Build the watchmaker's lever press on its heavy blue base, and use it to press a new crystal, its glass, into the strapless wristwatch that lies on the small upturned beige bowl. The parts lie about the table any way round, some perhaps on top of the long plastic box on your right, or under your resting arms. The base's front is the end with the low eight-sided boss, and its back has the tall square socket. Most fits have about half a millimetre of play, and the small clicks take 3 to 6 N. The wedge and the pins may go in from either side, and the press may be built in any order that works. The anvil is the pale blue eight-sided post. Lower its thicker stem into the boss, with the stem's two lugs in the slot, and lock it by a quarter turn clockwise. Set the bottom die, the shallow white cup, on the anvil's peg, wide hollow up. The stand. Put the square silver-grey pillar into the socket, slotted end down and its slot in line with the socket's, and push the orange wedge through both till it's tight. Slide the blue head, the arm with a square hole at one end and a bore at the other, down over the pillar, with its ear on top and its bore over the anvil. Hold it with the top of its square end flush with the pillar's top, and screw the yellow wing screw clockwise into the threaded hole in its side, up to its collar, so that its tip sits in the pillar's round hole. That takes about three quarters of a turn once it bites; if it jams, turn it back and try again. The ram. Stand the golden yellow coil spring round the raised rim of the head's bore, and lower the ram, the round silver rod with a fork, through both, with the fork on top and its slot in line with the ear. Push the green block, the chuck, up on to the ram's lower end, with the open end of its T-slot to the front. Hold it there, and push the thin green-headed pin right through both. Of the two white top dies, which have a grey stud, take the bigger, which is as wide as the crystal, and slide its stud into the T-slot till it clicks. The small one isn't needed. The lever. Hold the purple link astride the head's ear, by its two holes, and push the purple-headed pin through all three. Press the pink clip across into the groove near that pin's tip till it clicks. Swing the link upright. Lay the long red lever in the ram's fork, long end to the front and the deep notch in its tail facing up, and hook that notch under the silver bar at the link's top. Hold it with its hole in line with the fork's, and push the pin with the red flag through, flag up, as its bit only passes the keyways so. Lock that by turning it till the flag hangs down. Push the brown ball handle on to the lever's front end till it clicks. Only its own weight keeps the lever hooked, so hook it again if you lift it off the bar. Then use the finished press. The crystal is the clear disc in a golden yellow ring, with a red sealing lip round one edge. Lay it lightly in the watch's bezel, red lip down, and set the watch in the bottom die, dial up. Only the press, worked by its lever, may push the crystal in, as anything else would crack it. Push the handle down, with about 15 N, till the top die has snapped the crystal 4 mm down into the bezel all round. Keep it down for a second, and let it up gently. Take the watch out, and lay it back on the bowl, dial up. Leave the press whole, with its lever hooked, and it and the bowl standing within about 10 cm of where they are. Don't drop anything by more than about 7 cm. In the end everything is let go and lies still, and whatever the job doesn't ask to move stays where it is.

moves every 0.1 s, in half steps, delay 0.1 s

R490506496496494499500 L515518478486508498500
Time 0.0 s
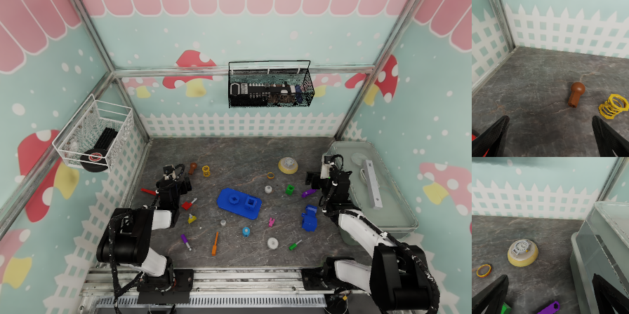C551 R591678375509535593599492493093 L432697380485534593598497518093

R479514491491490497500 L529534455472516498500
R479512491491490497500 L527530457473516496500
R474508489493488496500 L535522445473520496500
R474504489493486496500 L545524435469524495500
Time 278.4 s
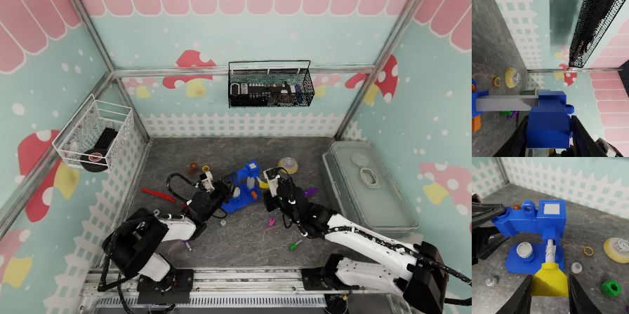C551 R528671349460548578589499546037 L501671362563497578499400497042

L497500503
L497500503
L497500503
L497500503
L497500503
L497500503
L497500503
L497500503
R501504496500502500490 L497500503
R501506490501504501490
R503504491
R501500496
R501494501502506504490
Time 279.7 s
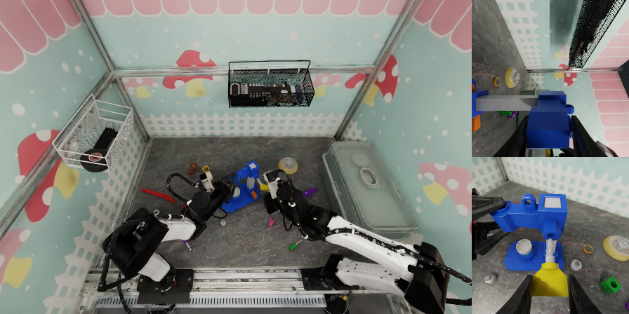C551 R528672348461549578589498546037 L501671362563497578498400497042

R500494503
R500494503
R500494503
R499496501
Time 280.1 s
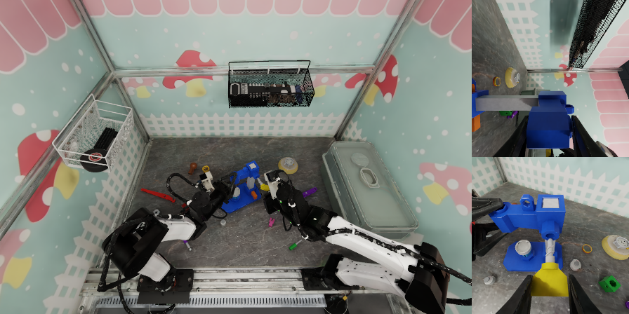C551 R529672348462548579590498545037 L501671362563497578498400497042

R499496501
R499496501
R499496501
hold
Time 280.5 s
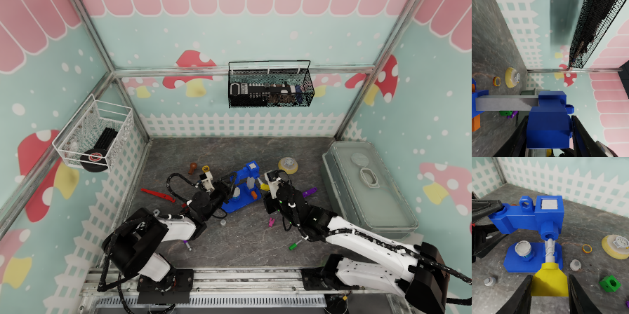C551 R529672348462548579590499544037 L501671362563497578498400497042

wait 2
R497498500500498500490
R496496502499496499490
R496496502
R494496500
R493496499
R493496499
R494496500
R494496500
R494496500
R496498499
hold
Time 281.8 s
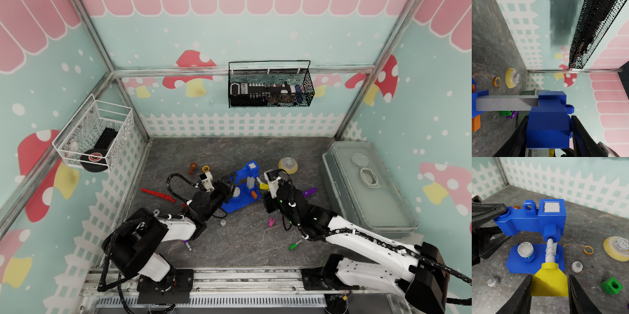C551 R528671348461547579589500545037 L501671363562497578498400497042

R501506499
R501506499
hold
hold
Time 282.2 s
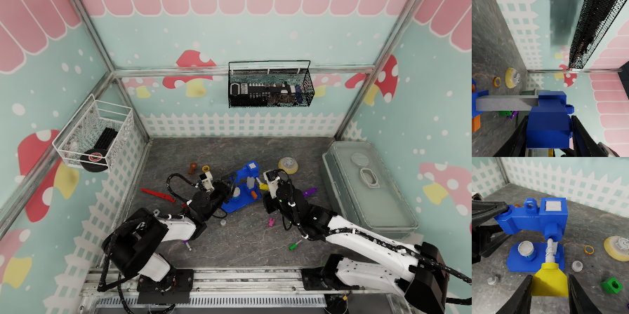C551 R528671347460548578589499546037 L501671363562497578498400497042

R499500504
R496500507
R495498509
R495494511
R496492513
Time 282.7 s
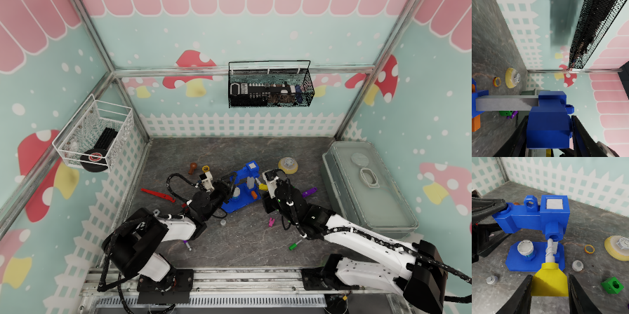C551 R527672348461550577589499546037 L501671363562497578498400497042

R496492513
R496492516
R493490519503500506490
R493488521504500507490
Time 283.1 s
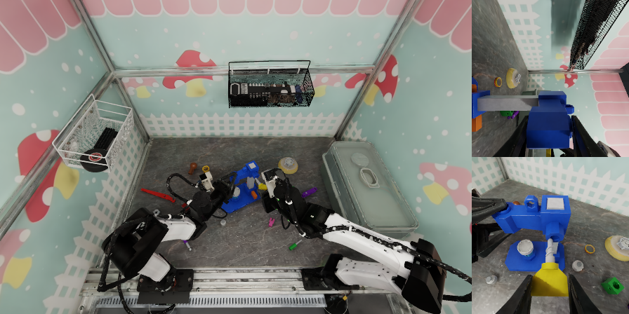C551 R527672348461550577589498546037 L501672363562498578499400498042

R492488523504500507490
R492488523506502506490 L503496497
R491486524506502506490 L503496497
R491486527507504507490 L504496496
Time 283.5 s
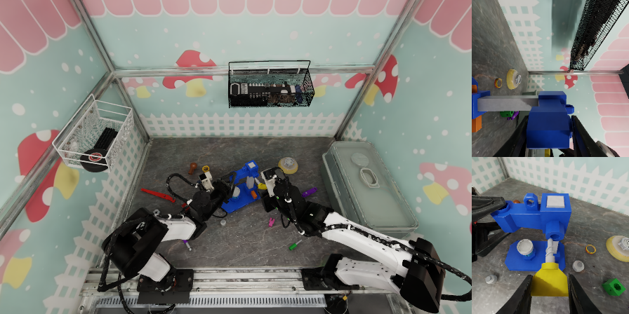C551 R526673349460551576588498547037 L500672363561498579498400499042

R491484527507504507490 L504496496
R492484526507504507490 L506496494
R493480524509504508490 L507496493503506500490
R495480523507504510490 L507496493503506500490
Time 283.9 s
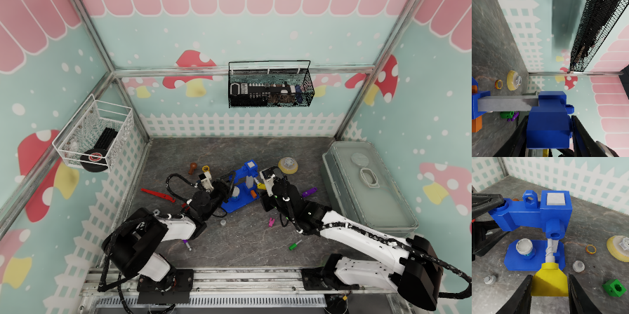C551 R526674350461553576588498547037 L500672364560498580498400499042

R495480523507504510490 L508496491503506500490
R495480523507504510490 L508496491503506500490
R495478523509504508490 L508496491503506500490
R495480523509504508490 L508496491503506500490
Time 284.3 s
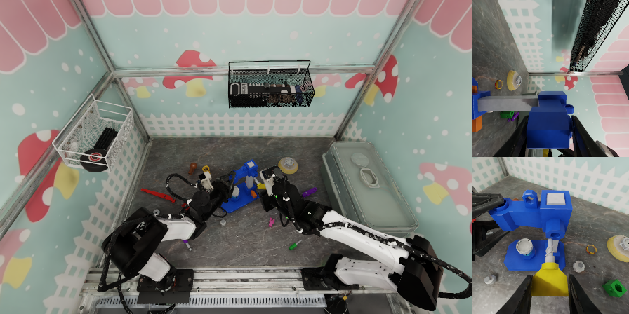C551 R526674350461553575588498547037 L500672364560498580498400499042

R495480523509504508490 L508496491503506500490
R495480523509504508490 L508496491503506500490
R495478523509504508490 L508496491503506500490
R495480523509504508490 L508496491503506500490
R495480523509504508490 L507496493503506500490
R495478523507504510490 L507496493503506500490
R499482516507502510490 L507496493503506500490
R502486507506500508490 L507496493503506500490
R504488504506500508490 L507496493503506500490
R509486503506500508490 L507496493503506500490
R511486503507502510490 L507498493
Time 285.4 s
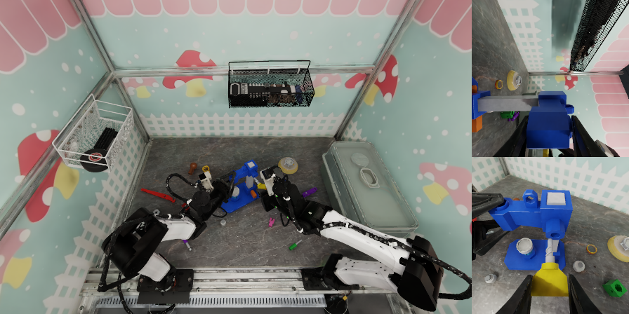C551 R526674350460553575588498548037 L500672364561498579499400498042

R513482501507502507490 L506498494
R513482498507504507490 L504500496
R511482500507504507490 L503500497
R510484501507504507490
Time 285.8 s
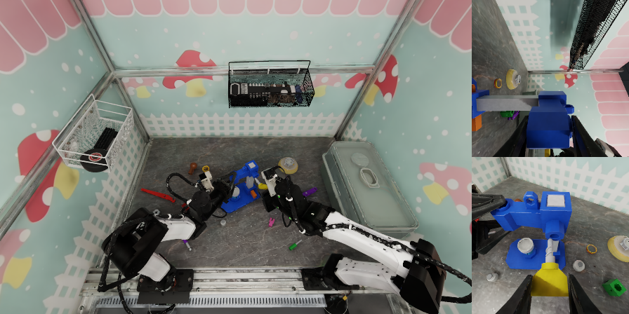C551 R527673349459552575587499549037 L500671363562497578499400497042

R509492503506504506490
R509496503504504504490
R509496503504504504490
R509496503504504504490
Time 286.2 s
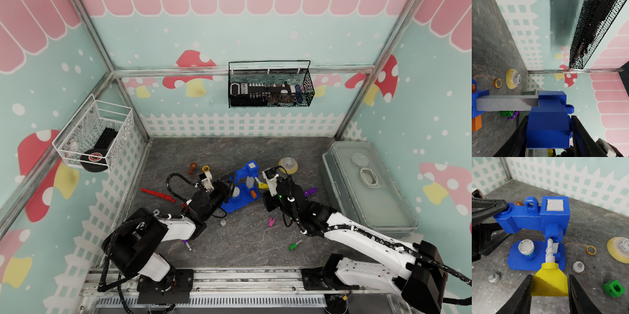C551 R527671349458551575587500549037 L500671363562497578499400497042

R507496504503504503490
R507498504
R506502503
R504502501
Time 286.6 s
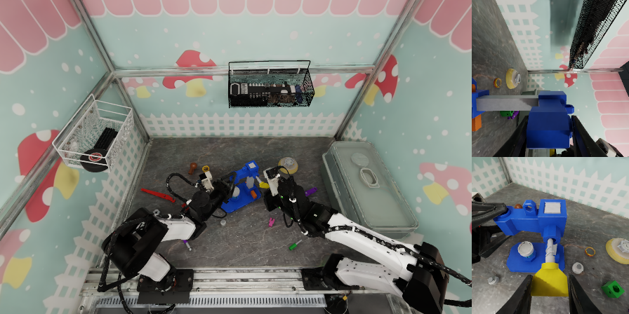C551 R528671349458549576588500548037 L500671363562497578499400497042

hold
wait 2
R500500497501502501490
R500498494504506501490
R500498494503506500490
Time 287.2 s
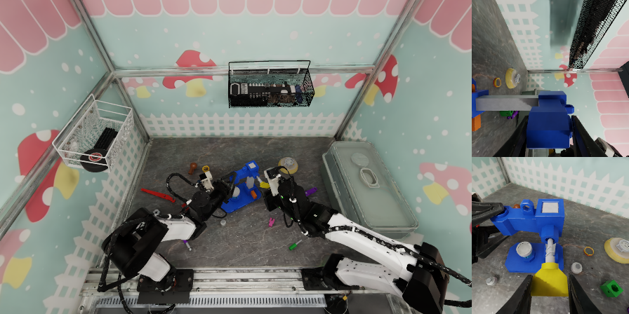C551 R529671349459549577588500547037 L500671363562497578499400497042

R498498496
R497498497
R496498496
R493498496
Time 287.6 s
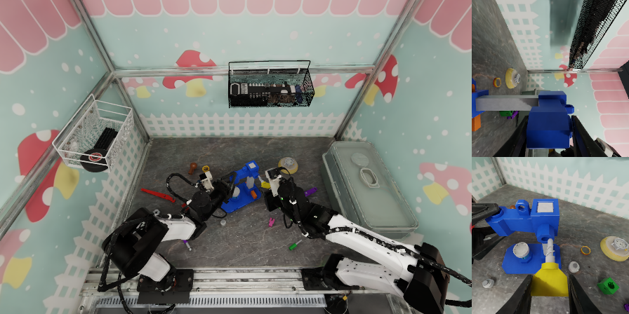C551 R529671350462548579590499544037 L500671363562497578498400497042

R493498496
R494498497
R496498499
hold
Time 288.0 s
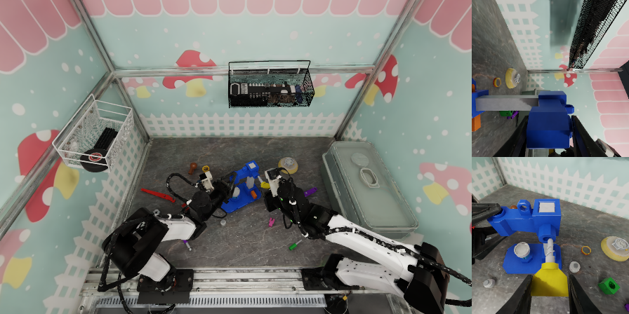C551 R529671349462548579590499544037 L500671363562497578498400497042

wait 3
R497498500500498500490
R496496499499494501490
R496496499
R496496499
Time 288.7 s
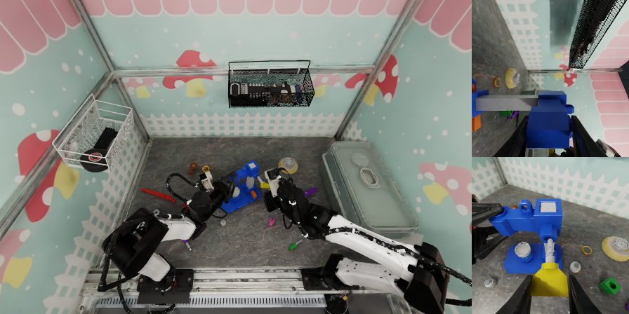C551 R529671349461548579590499544037 L501671363562497578498400497042

R496496499
R496496499
R499496499
R500496500
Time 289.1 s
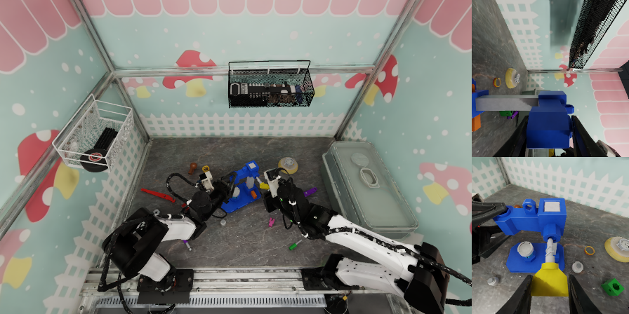C551 R528671348459548578589501546037 L501671363562497578498400497042

hold
hold
R504498501501502499490
R504500501
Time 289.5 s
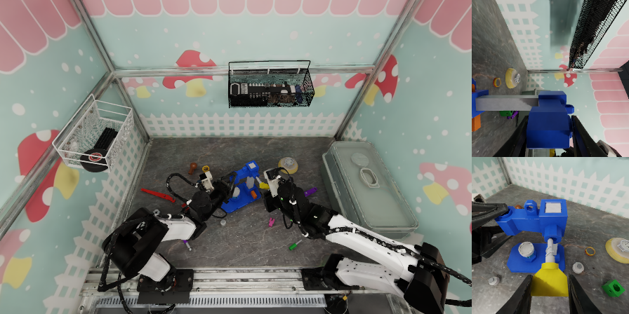C551 R527671348458548577588501547037 L501671363562497578498400497042

R504500501
R504500501
R504500501
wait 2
R502500504
R497500506
R495500509
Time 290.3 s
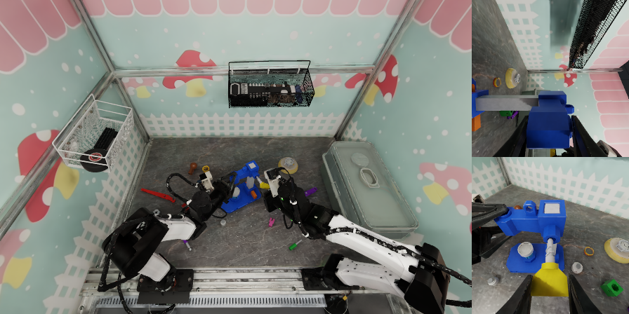C551 R528670348459548578588500547037 L501671363562497578498400497042

R493500510
R492504512
R490506513
R490506516
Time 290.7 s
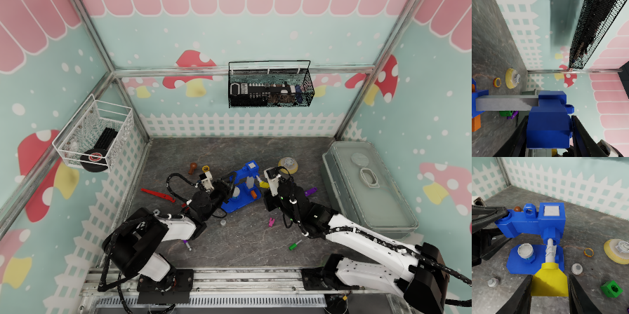C551 R528669349459547578589500547037 L500671363562497578498400497042

R490506516
R489504517
R488502519 L501494499
R488500522 L503494497
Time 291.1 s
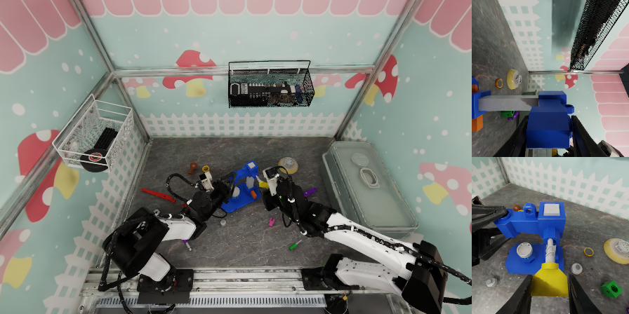C551 R527670350460549578589499546037 L500672363561498579499400498042

R486500523 L503494497
R485500524 L503494497
R485502527 L504494496
R485502524 L503494494
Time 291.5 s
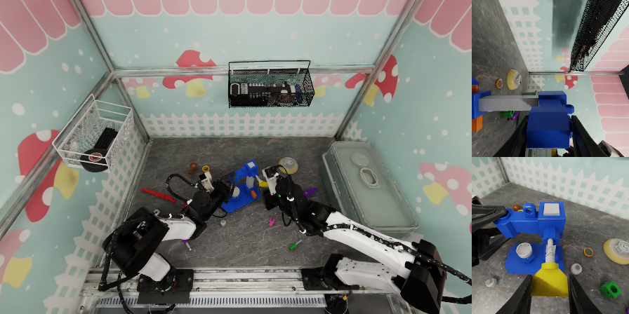C551 R527670350460549577588499547037 L500672364561498579498400499042

R486500523 L504494493
R488500522 L504492493504504501490
R488500522 L504494493504504501490
R486498520503500506490 L504494493504504501490
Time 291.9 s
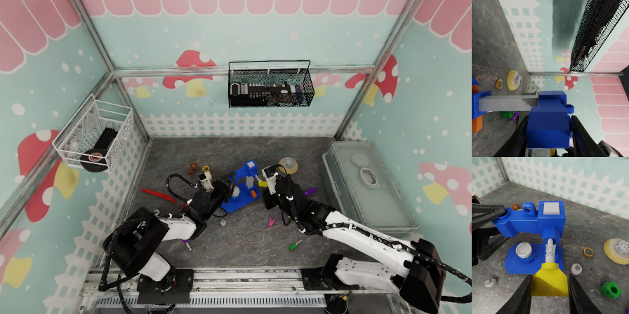C551 R527671350460550577588498547037 L500672364560498580498400499042

R486498520503500506490 L504494493504504501490
R486498520503500506490 L504494493504504501490
R486498520503500506490 L504494493504504501490
R486498520503500506490 L504492493504504501490
R486498520503500506490 L504494493504504501490
R486498520503500506490 L504494493504504501490
R486498520503500506490 L504494493504504501490
R486498520503502506490 L504492493504504501490
R492502514503500506490 L504492493504504501490
R495504509502498504490 L504494493504504501490
R499508504 L504494493504504501490
R500510503 L504494493504504501490
R504512498 L504494493504504501490
R507512496500498503490 L504494493
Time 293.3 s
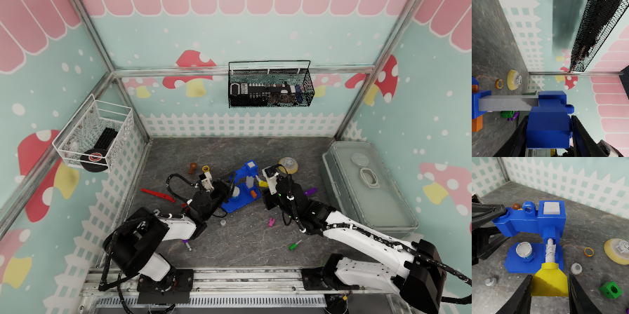C551 R527671350460550577588499547037 L500672364561498579498400499042

R507512496 L501494496
R504512498 L500494497
R503512500 L499494499
R500512500 L499496499
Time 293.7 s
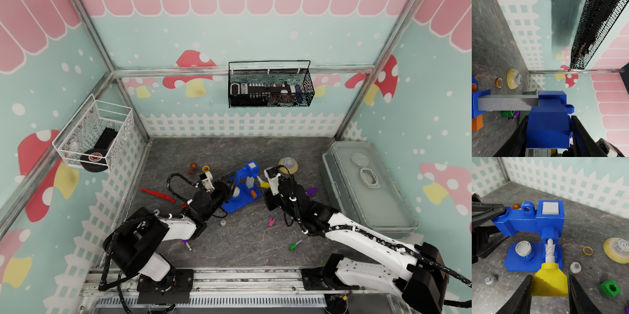C551 R529671350459550577588499547037 L501672363562498579499400498042

R499512499 L499496499
R499512499 L499496499
R499512499 L499496499
R497510497 L499496499
R494506497 L499496499
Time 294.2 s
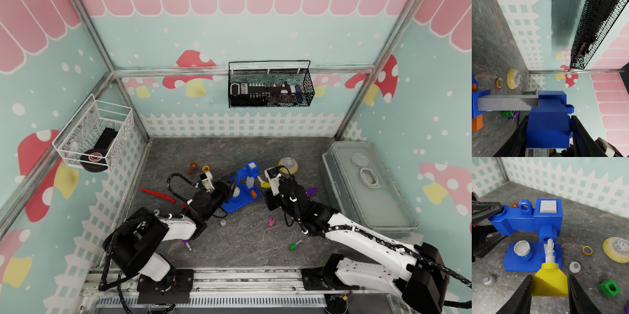C551 R529671350460550577588499547037 L501672363562498578499400498042

R494502497
R497502497
R497504497
R499504499 L496500502
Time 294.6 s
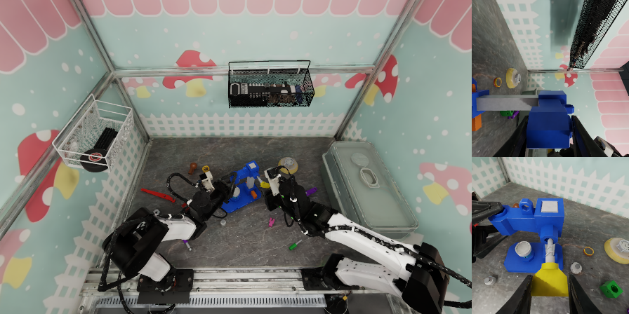C551 R529672350458549577588500548037 L501672363562497578499400497042

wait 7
R499500501
R499498501500504500490
R497498503
R496496504
R496494504501506501490
R494492506501506501490
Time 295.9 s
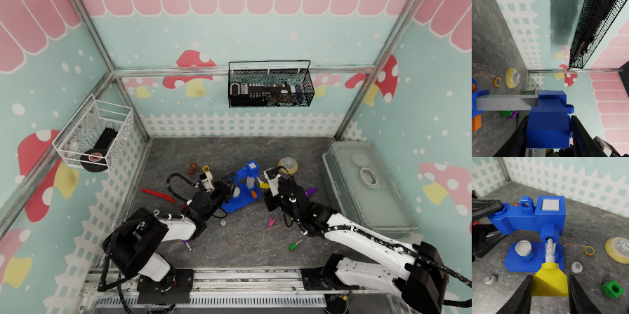C551 R528672350459549576588499548037 L501671363562497578499400497042

R496490507501506501490
R495490509
R493490510
R495490511
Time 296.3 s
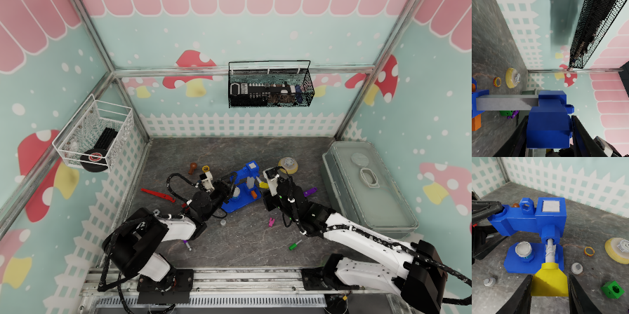C551 R528672350459549577588499547037 L501671363562497578499400497042

R495490511
R496490510
R496492510
R496492510
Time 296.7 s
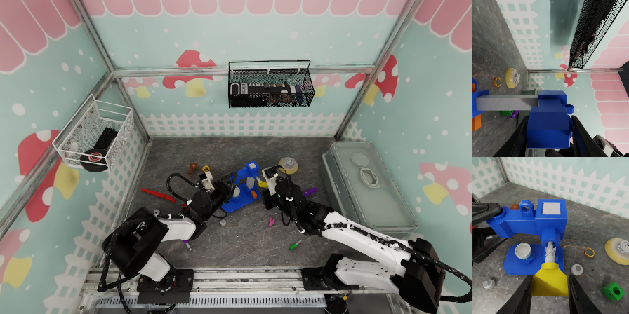C551 R527672351460549577588499547037 L501671363562497578499400497042

R495492511
R495492511
R495492509
R496492507
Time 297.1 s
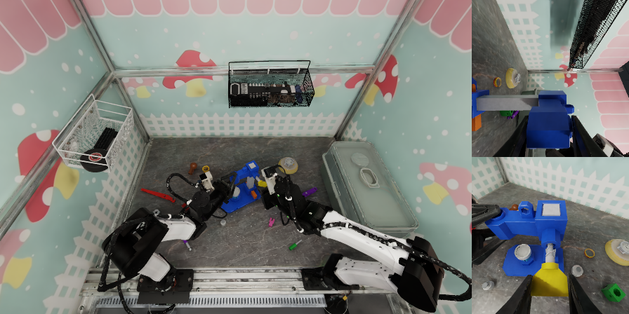C551 R527672352460549578589499546037 L501672363562497578499400497042

R497492506
R496492507
R496492507
R497492506
R499492504
R499492504
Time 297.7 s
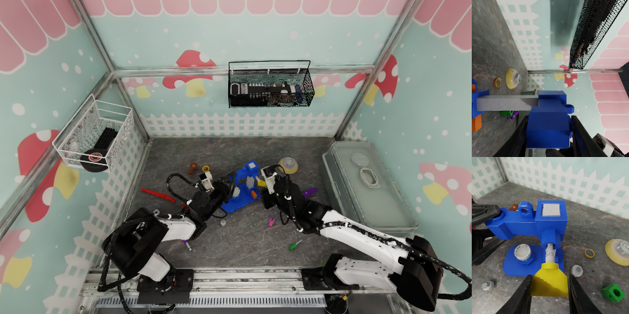C551 R526672352460549577589499546037 L500672363562497578499400497042

R499492504
R499492504
R499492504
R499494504
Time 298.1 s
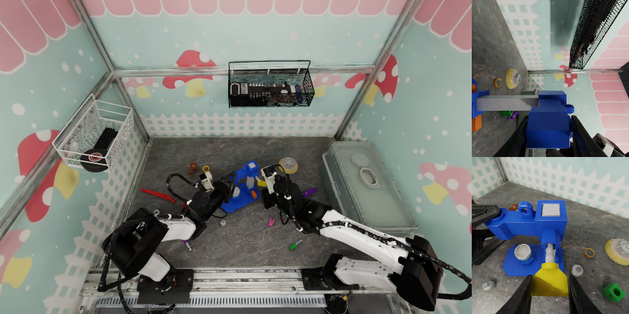C551 R526672352461550577589499546037 L500672363562497578499400497042

R499494504
R499494504
R499494504
R499494504
R499492504
R499490504
R499490504
R497490503
R497488503
R497488503
R497486503
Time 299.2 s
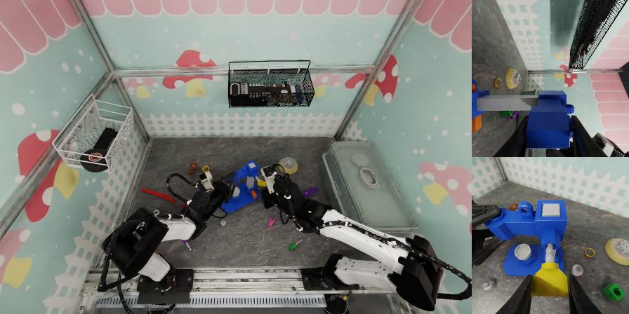C551 R526672352461550577589499546037 L500672363562497578499400497042

R497486503
R496486504
R497484506
R497484506
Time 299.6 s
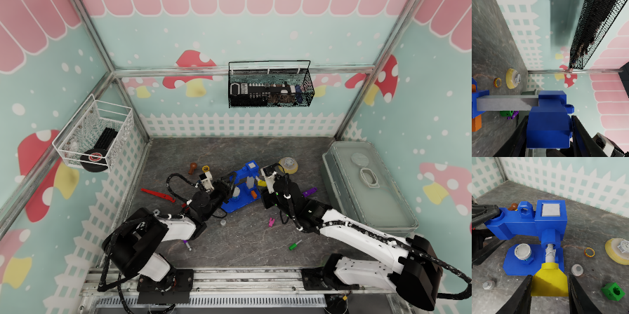C551 R526672352461551577589499546037 L500672363562497578499400497042

R497482506
R496482507
R496482507
R496482507504500504490
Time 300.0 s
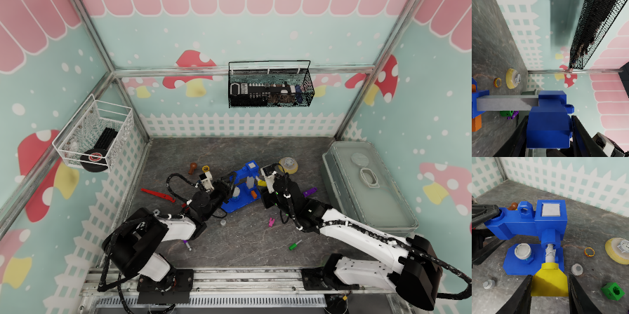C551 R526672352461551576589499546037 L500672363562497578499400497042

R496482507504500504490
R496484507504500504490
R496484507507500504490
R496484507507502504490
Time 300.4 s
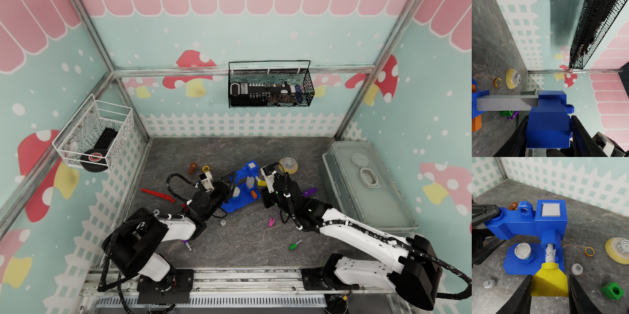C551 R526672352461552576589499546037 L500672363562497578499400497042

R496484507507502504490
R496484507507502504490
R496484507507502504490
R496484507507502504490
R496484507507500504490
R496484507507502504490
R496484507507502504490
R496484507507500504490
R497488503504500504490
R500492500
R501494499
R503494497
R504494496504500504490
R504492496506500506490
R504492496506500506490
R506494494504500504490
R506494494504500504490
R506494494504500504490
R504494496
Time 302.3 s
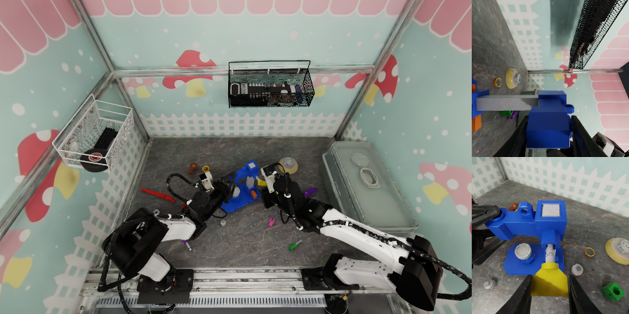C551 R526671352460551577589500546037 L500671363562497578498400498042

R506500494
R504500496
R504502496
R503502497
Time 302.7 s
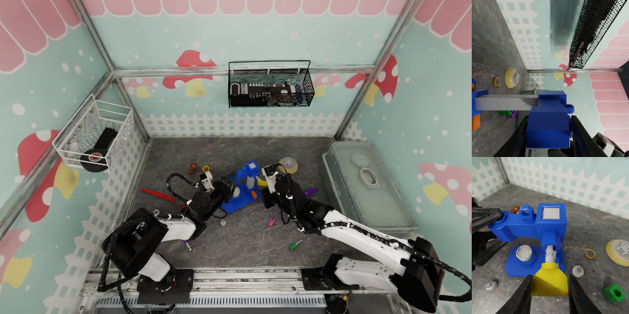C551 R526671352459549577588500547037 L501671363563497578498400498042

R503502497
R503502497
R501502499
R501504499
